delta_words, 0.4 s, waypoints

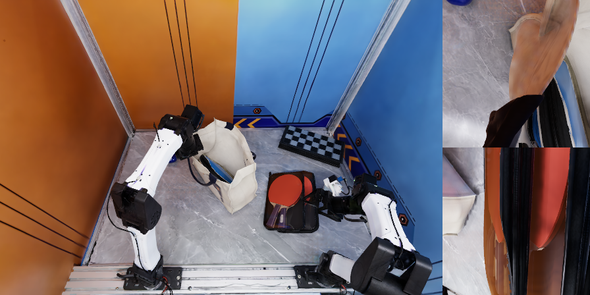R 342 751 353, -58 74 34, 75 65 -15, 95. L -127 645 524, -1 94 34, 93 -12 36, 5. Camera 879, -1 76 65, 100 1 0

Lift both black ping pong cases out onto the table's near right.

R left 24 up 34 away 58 tipaway 8 ccw 2 tipright 7 open 1 L left 4 up 2 near 9 tipnear 1 ccw 1 tipleft 2 close 5
